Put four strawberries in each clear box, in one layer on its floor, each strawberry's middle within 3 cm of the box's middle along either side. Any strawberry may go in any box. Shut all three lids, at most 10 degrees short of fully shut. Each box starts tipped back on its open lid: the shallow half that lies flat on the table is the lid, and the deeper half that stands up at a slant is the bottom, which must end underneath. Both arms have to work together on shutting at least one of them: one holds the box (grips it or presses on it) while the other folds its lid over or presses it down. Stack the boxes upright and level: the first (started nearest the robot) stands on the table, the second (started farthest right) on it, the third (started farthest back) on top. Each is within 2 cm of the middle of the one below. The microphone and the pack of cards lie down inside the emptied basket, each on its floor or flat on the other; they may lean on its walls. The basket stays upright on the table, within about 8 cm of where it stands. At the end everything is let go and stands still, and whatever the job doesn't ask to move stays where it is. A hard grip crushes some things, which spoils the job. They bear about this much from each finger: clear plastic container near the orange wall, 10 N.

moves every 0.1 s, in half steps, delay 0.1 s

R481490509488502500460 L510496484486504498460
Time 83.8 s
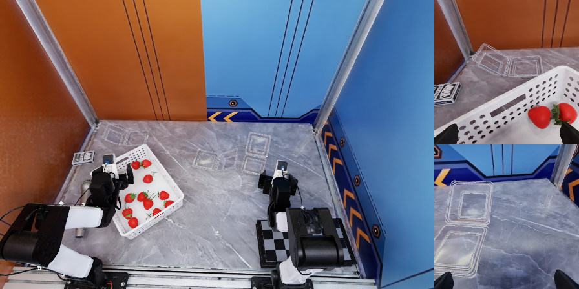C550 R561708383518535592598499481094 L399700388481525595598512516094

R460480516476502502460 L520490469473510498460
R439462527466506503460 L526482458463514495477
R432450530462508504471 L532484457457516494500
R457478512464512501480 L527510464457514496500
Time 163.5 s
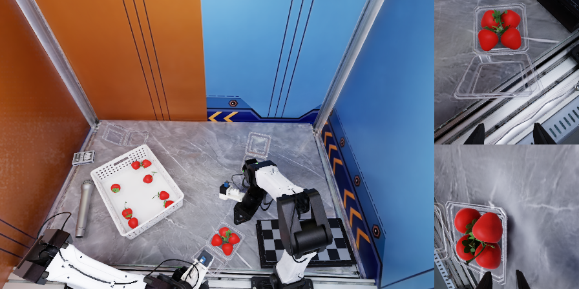C550 R518715335461587469548547574023 L488701288533580550581503442045

L486480502512486488500
L489482508511490490500
L494484511509492493500
L496486513509494495500
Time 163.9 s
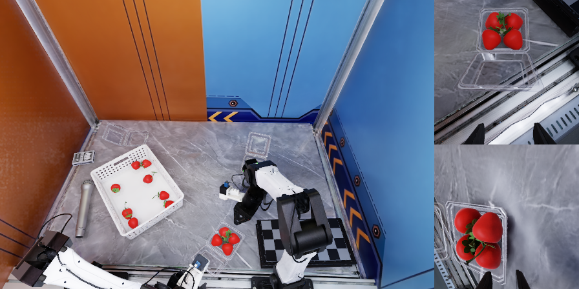C550 R518715335461587469548547574023 L487700287534577553584501446045

L496484513508496497500
L496486511508498497500
L497486508508498499500
L497488508506498497500
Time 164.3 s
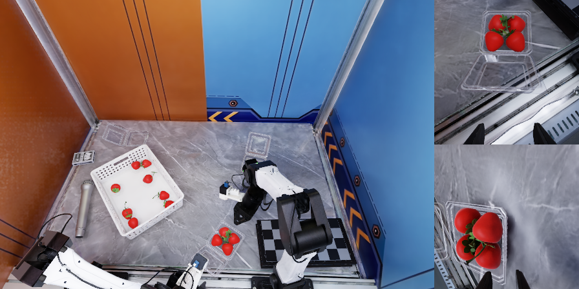C550 R518715335461587469548547574023 L486700287534576555585501447045

L499490506
L500490502
L500492500
L502494500
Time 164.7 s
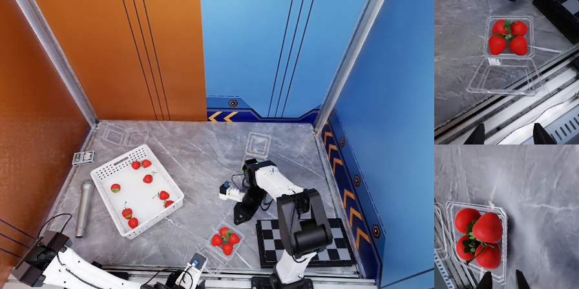C550 R518715335461587469548547574023 L486699288534575557585502448045

L502496498
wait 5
R497516494500504500500 L503518508500504500500
R495530491500506500500 L506532513500508500500
R491538491500508500500 L505544519500510500500
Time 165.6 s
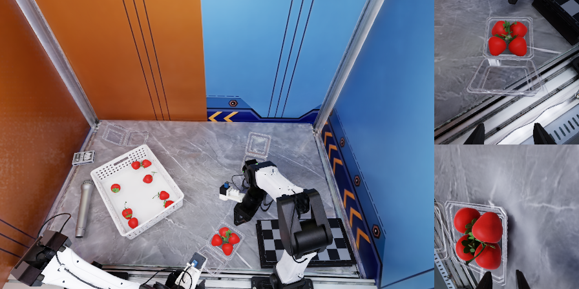C550 R518716334461587469548548573023 L486699288535575557585501447045

R490526503502508502500 L504538516500508502500
R487520510505506503500 L507534509498506500500
R487518510505504503500 L510530502496504499500
R486520504 L505536503
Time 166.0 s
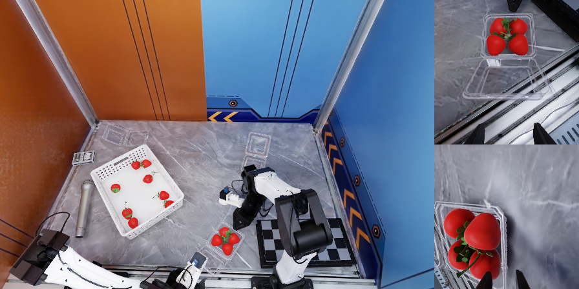C550 R518720332461587469550548572023 L486703290537574557583501445045

R488518504 L503536506
R488518504 L501536504
R488518504 L501538504
R488520502 L501540504499504504500
